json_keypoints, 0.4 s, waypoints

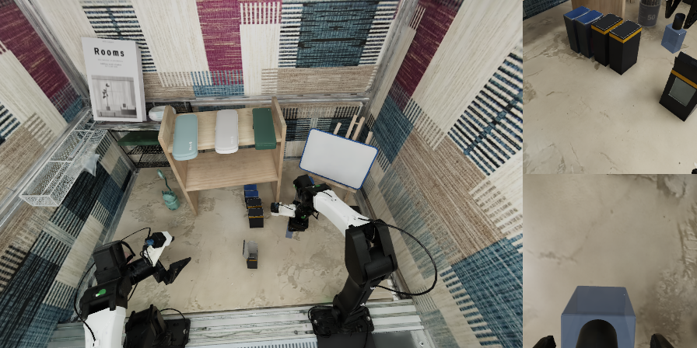R 328 -173 88, 7 31 -95, 98 -22 0, 53. L 195 218 211, 61 -67 -43, -75 -67 -1, 92. Camera -83 -31 900, 64 -4 -77, -6 -100 0
{"right": {"points": [319.9, -209.9, 202.1, 292.4, -165.2, 88.1, 364.0, -181.2, 88.1]}, "left": {"points": [122.8, 298.4, 261.9, 153.8, 180.6, 210.1, 237.1, 255.0, 211.1]}}

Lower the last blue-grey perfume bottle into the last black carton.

{"right": {"points": [319.9, -209.3, 202.9, 299.7, -165.9, 89.0, 356.7, -178.8, 89.0]}, "left": {"points": [122.9, 298.4, 262.0, 153.5, 180.4, 210.2, 237.3, 255.3, 211.0]}}
